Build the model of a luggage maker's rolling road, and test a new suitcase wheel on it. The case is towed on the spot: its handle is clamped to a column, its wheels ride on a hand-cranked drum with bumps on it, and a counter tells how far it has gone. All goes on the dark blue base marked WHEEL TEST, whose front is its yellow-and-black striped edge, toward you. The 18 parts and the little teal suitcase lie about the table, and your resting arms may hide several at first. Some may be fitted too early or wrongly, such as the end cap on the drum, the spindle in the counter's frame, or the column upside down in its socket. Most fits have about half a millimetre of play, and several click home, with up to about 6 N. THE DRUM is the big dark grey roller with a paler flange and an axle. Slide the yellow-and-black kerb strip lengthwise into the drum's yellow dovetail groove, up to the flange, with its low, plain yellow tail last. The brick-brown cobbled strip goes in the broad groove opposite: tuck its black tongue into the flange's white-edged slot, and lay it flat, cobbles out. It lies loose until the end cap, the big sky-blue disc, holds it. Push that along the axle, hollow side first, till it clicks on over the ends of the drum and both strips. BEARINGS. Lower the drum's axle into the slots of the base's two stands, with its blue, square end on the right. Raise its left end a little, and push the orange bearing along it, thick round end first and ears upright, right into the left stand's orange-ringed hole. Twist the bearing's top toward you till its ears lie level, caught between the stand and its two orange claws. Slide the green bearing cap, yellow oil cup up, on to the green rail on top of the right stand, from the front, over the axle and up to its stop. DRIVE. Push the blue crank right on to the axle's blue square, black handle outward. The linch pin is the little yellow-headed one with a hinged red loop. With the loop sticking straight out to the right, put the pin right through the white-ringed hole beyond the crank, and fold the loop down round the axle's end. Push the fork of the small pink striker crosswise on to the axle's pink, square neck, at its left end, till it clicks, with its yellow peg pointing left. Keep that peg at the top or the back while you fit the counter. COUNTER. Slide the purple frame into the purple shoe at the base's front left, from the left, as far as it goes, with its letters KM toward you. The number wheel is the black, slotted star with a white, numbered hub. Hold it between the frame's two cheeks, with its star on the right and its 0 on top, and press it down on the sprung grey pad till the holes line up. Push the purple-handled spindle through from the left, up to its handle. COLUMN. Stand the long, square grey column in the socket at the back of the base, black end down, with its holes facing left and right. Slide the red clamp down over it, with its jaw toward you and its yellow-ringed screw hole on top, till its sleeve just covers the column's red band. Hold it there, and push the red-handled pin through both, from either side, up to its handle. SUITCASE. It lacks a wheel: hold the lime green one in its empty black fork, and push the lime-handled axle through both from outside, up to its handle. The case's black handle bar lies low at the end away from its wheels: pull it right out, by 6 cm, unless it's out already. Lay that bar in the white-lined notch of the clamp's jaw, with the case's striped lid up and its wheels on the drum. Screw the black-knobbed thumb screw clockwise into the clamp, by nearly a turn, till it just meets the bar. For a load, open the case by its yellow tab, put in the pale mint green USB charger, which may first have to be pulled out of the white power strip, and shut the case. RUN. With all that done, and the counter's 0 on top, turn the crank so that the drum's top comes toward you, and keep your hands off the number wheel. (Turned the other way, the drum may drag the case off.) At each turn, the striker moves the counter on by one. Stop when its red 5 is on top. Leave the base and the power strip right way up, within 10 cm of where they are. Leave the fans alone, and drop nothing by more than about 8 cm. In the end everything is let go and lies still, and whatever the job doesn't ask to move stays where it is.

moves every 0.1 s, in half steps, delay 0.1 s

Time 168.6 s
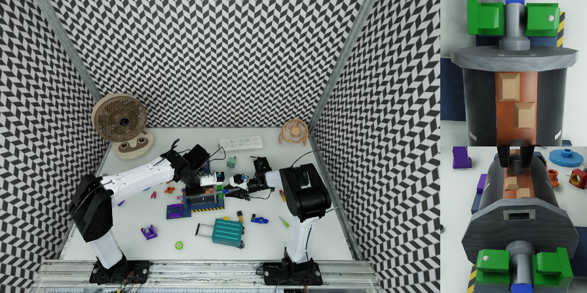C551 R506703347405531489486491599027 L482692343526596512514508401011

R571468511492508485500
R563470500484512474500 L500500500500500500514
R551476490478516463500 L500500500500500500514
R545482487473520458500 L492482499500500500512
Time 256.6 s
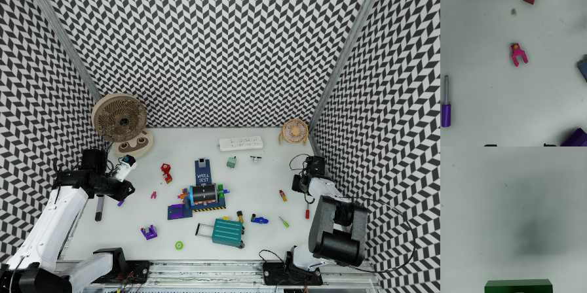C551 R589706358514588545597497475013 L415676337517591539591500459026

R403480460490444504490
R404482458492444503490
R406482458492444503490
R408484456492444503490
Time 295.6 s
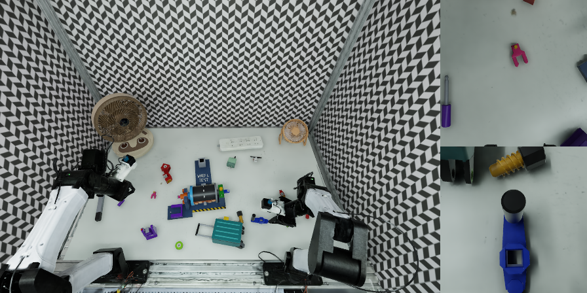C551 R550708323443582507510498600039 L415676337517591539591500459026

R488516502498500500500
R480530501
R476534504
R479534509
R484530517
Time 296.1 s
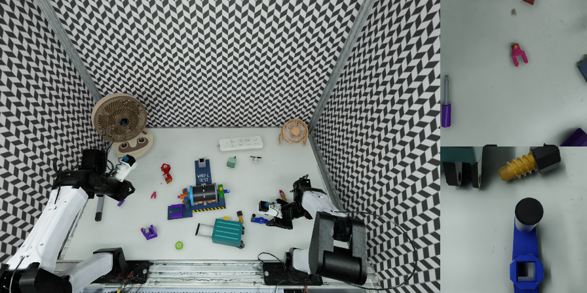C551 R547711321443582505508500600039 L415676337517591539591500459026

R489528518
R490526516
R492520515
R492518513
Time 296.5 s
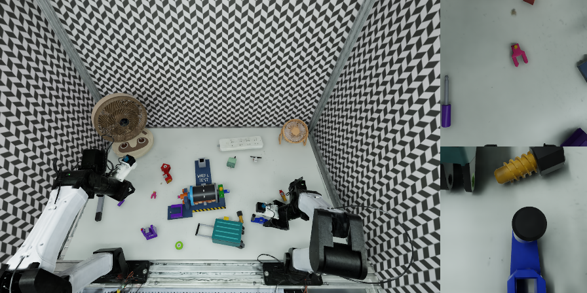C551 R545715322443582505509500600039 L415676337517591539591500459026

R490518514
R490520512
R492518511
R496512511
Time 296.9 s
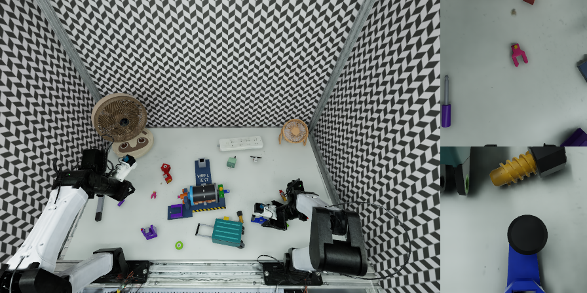C551 R544717322443582505509500600039 L415676337517591539591500459026

R498508510
R497506509
R497506507
R497506505
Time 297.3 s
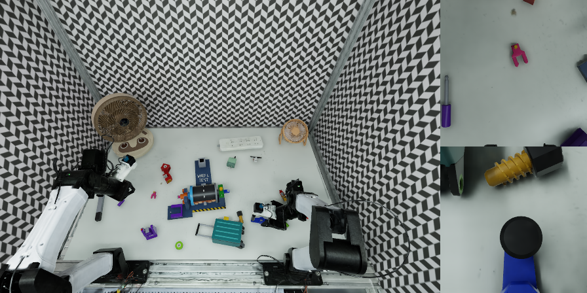C551 R544717323443582506510499600039 L415676337517591539591500459026

R497506505
R498504502
hold
hold
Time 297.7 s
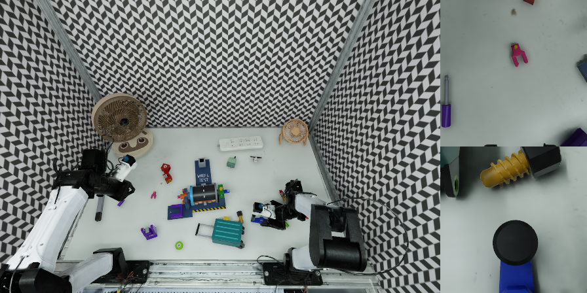C551 R544718323443582507510499599039 L415676337517591539591500459026

hold
hold
hold
R500500500498500502470
R500500498498500502470
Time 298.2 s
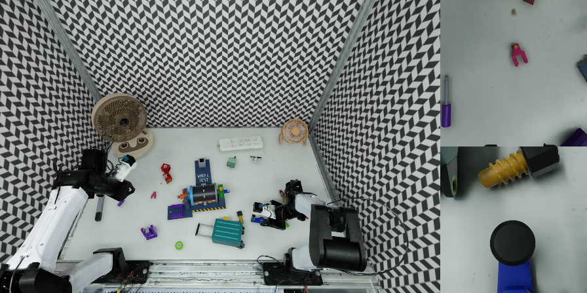C551 R544718323443582507510499599032 L415676337517591539591500459026

R500500500500500500485
R502500500500500500487
R502500500500500500487
R502500500500500500487
R502478502498502498490
R500454502
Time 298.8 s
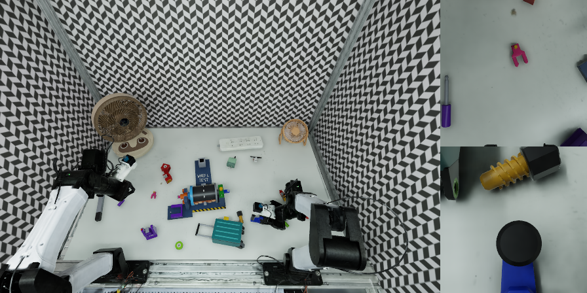C551 R543718323442582506510500599023 L415676337517591539591500459026

R497450509488516502490
R495454519482528503490
R491470518473536506490
R486478516467540509490
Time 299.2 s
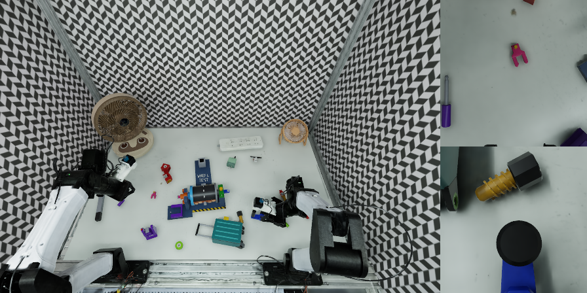C551 R543713325442582506518505598023 L415676337517591539591500459026

R485480521465544511490
R483482523465546511490
R482480525465546511490
R482480527465544511490
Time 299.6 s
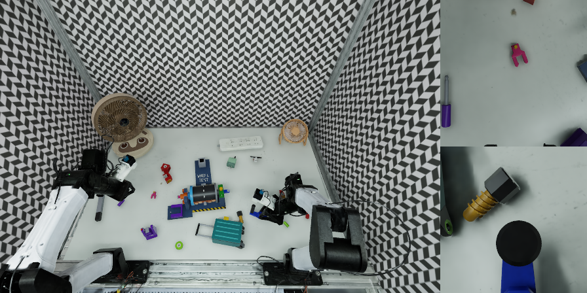C551 R542712326440580505536522591023 L415676337517591539591500459026

R482480529465544511490
R482480529465544511490
R482480527465544511490
R480480527465544511490
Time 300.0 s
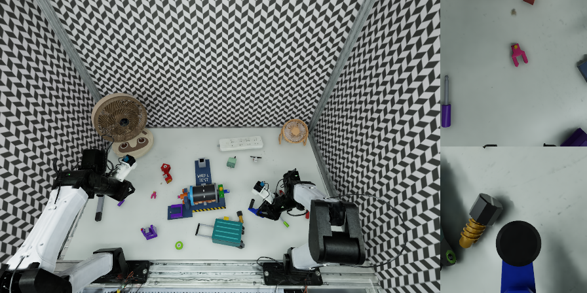C551 R540710329438578503553539576023 L415676337517591539591500459026

R480480527463544512490
R480480527463544512490
R480480529463544512490
R480480529463542512490
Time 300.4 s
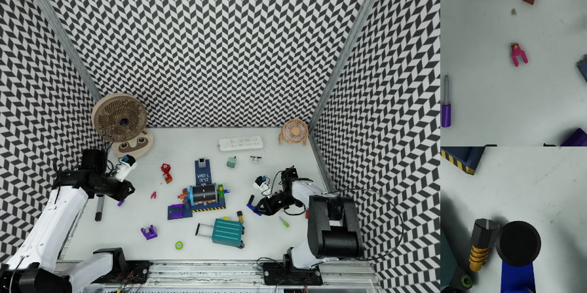C551 R538709331435576502565554554023 L415676337517591539591500459026

R480480529463542510490
R481480531463540510490
R480480529463540510490
R480482529463540510490
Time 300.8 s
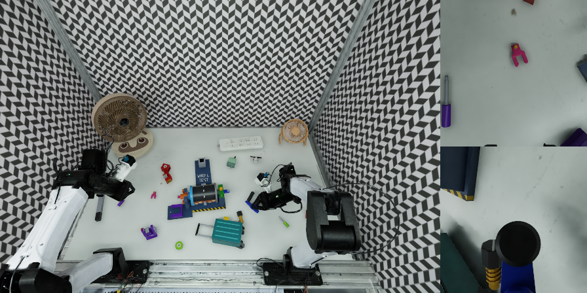C551 R535708334432574501571565529023 L415676337517591539591500459026

R480482527463540510490
R478482528461540510490
R478482530461540510490
R479482532463540508490
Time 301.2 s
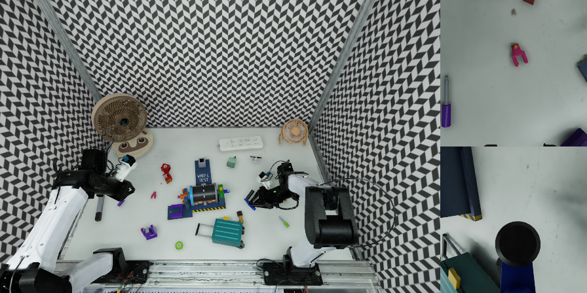C551 R533707336430571500571570501023 L415676337517591539591500459026

R479482532463538508490
R479482532463538508490
R481484533463538508490
R481484531461538508490
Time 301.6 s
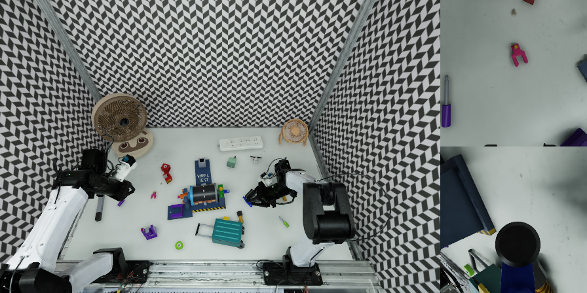C551 R531706339427569498567569473023 L415676337517591539591500459026

R479484534461536508490
R479484534463536508490
R479484532463536508490
R478484530460536506490
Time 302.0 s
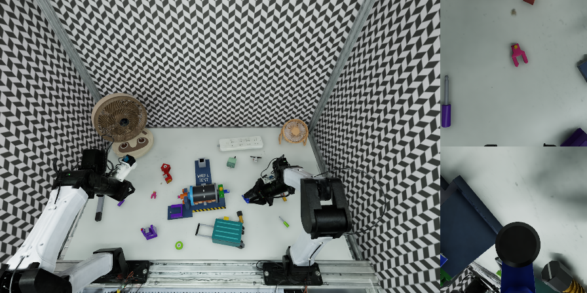C551 R528706341425566497557562447023 L415676337517591539591500459026

R477486532460534506490
R477486534460534506490
R478486530460534506490
R478486530460534506490
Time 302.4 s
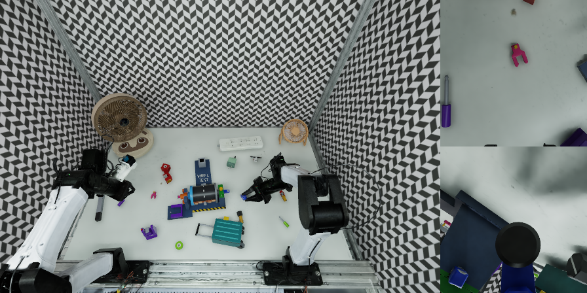C551 R526705343423563495545549425023 L415676337517591539591500459026

R478486530460532506490
R477486532460532504490
R479486532460530504490
R480486529462530504490
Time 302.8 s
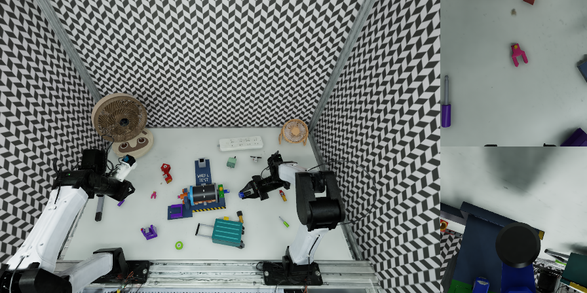C551 R523705345421561494531531410023 L415676337517591539591500459026

R482488525466526503490
R481490521468524503490
R475490520476518504490
R471490519482514503490
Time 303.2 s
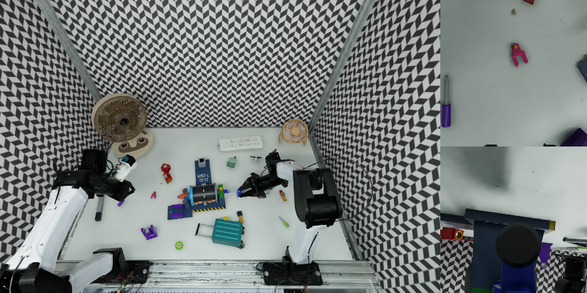C551 R521704347419559493519514403023 L415676337517591539591500459026

R471490519488510504490
R479490520496508503490
R481492519
R480492517
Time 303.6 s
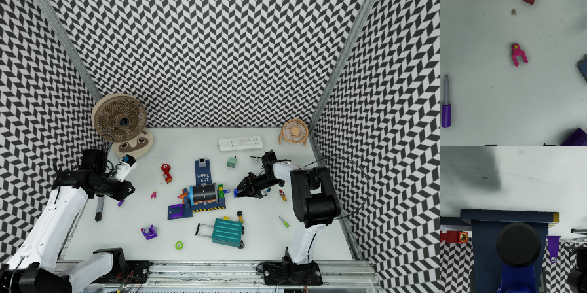C551 R518704347419557492514506401023 L415676337517591539591500459026

R478492514
R477492510
R483494509
R489494508
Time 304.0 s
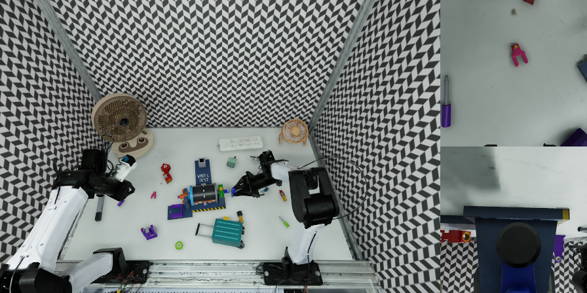C551 R515704348418557492513506401023 L415676337517591539591500459026

R495494507
R497494507
R497494507
R497494505
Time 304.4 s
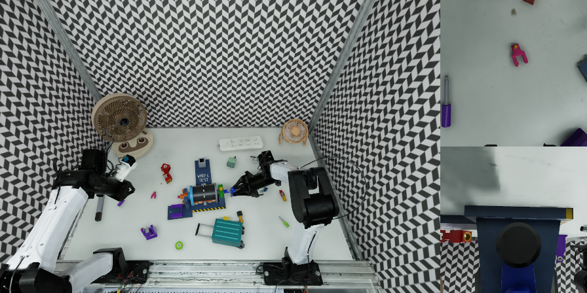C551 R514704348418557493513505401023 L415676337517591539591500459026

R498494502
R498494502
R500494502
R500494502
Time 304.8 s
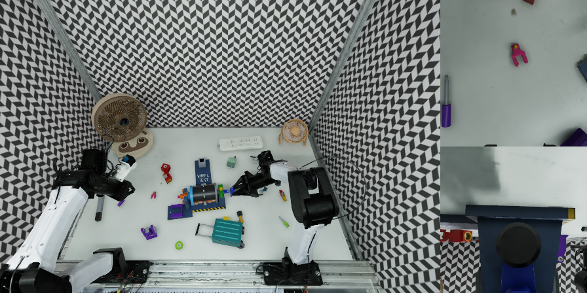C551 R514704349418557493513506401024 L415676337517591539591500459026

R500496502
hold
hold
hold
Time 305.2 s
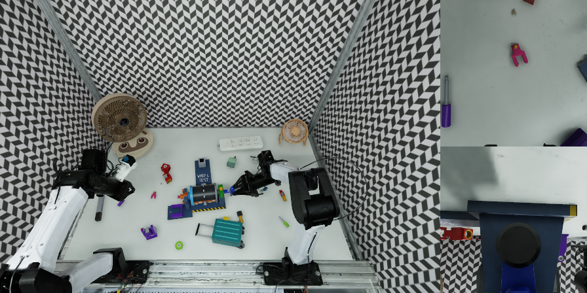C551 R514703349418557494513507401024 L415676337517591539591500459026

R496500501498498500490
R494500499
R490500500
R490498502
R493498505
R497498505
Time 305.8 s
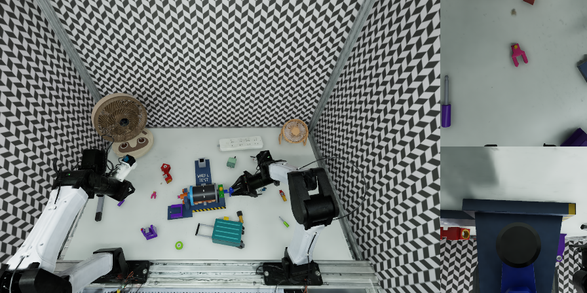C551 R513703348418557493514507401024 L415676337517591539591500459026

R497498505
R499500504
R499500504
R499500504
R499500504
R499500504
R499500504
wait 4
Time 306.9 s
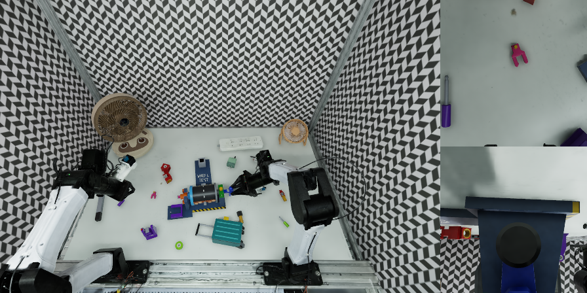C551 R512703349418557493513507401024 L415676337517591539591500459026

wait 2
R498502498
R497504496
R493502495
R487502492498498502490
R483502493
R479500493
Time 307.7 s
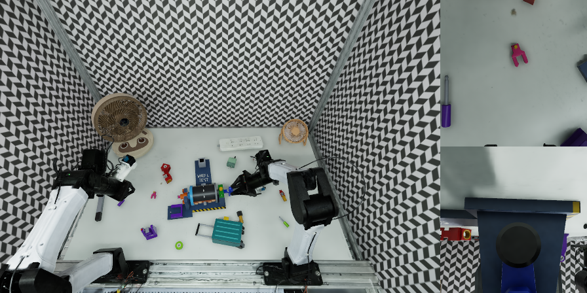C551 R512703349418557492513506401024 L415676337517591539591500459026

R479500493
R481500495
R485500494
R485500494
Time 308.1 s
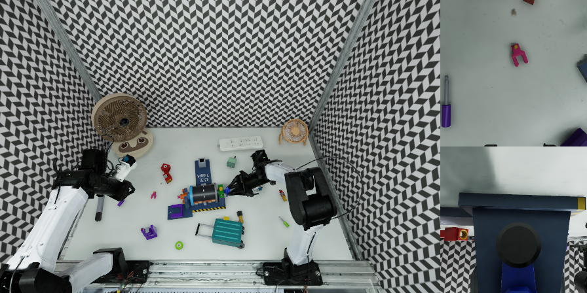C551 R509703348419557492514506401024 L415676337517591539591500459026

R485500494
R485500494
R489500496
R489498494503498506490
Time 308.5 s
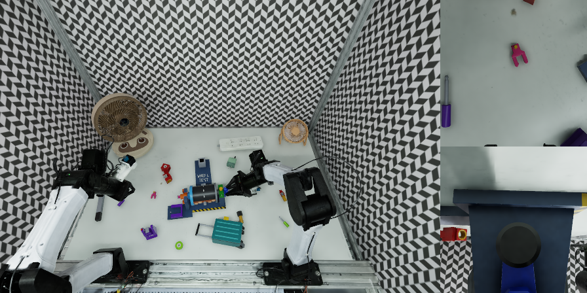C551 R506703348418557491514505401024 L415676337517591539591500459026

R489496492503498506490
R486494490505496507490
R484492490505494507490
R480490489505492509490
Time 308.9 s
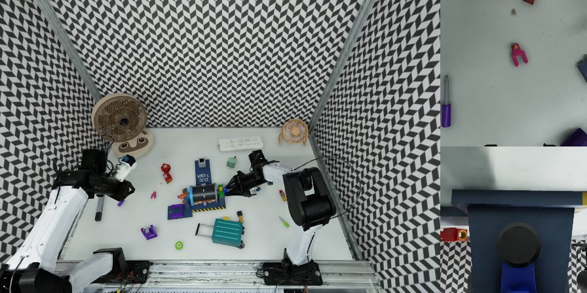C551 R506703348418557491514504401024 L415676337517591539591500459026

R478488487505492509490
R475486486506492511490
R473484484506490511490
R471482482506490513490
R500500500500500500490
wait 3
R498498498500500500514
R498500498500500500512
R516488501500500500509
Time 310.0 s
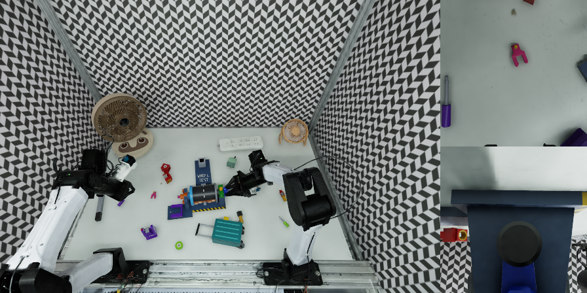C551 R506703348418557491514504401031 L415676337517591539591500459026

R537476506
R558470509514498500500
R576470506526494498500
R573478499540490494500
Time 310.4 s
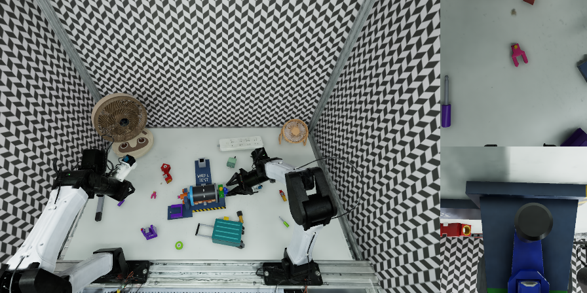C551 R510700350418557492514507401035 L415676337517591539591500459026

R564480498549484492500
R560490495555482487500
R564504492552482484500
R565512490552484482492
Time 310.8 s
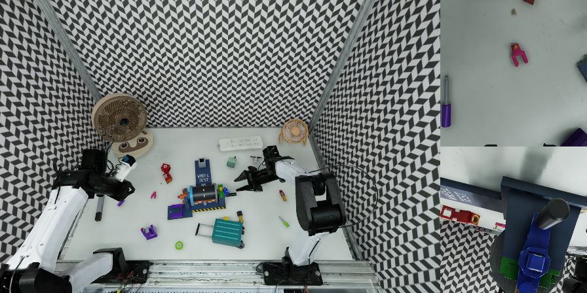C551 R518696352419559501519529406035 L415676337517591539591500459026

R564510492553482480492
R564508492555482477500
R564506496557482475500
R564508498558482473500
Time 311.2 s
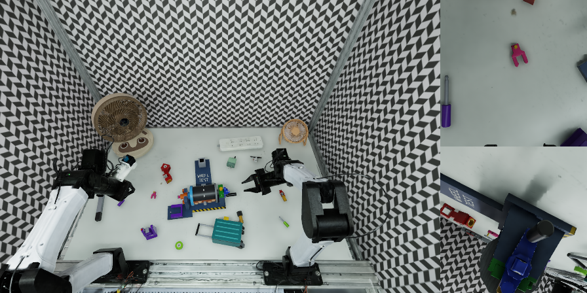C551 R526697351423563509529548417028 L415676337517591539591500459026

R564510498557480473500
R564512498556480471500
R564512498556480469500
R564512494556480467500
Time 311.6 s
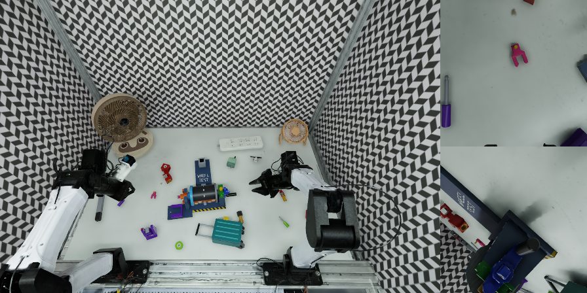C551 R534697351428566520540563434028 L415676337517591539591500459026

R564508494555478465500
R564508494553478461500
R564510494552478459500
R564514492550478460500
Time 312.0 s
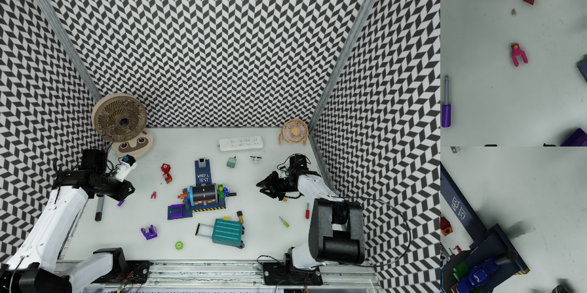C551 R542697350434569529554571455028 L415676337517591539591500459026

R563514490548478458500
R565514490546478456500
R563512490546478454500
R563514488543478453500
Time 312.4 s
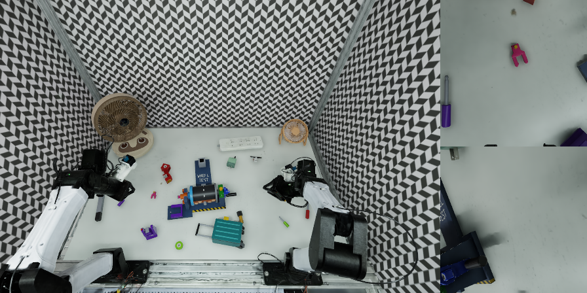C551 R550698349442572538569568476028 L415676337517591539591500459026

R563516488543476451500
R563516486541476449500
R565516486538476447500
R562516484536476448500
